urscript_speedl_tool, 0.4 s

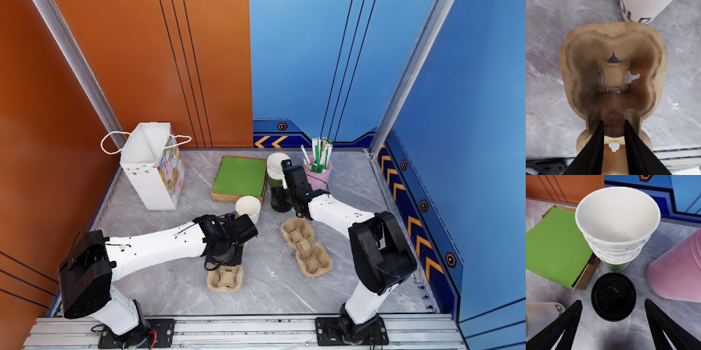R 84 744 566, -18 69 70, 97 0 25, 83. L -105 774 326, 1 97 22, 100 1 -7, 25. Camera 858, 0 76 65, 100 0 0

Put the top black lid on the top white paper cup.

speedl(in_tool([0.000, 0.000, 0.000, 0.00, 0.00, 0.00]), a=5) # right
rq_move(32) # right
speedl(in_tool([0.103, -0.132, -0.180, 0.02, 0.26, -0.08]), a=5) # left
rq_move(204) # left
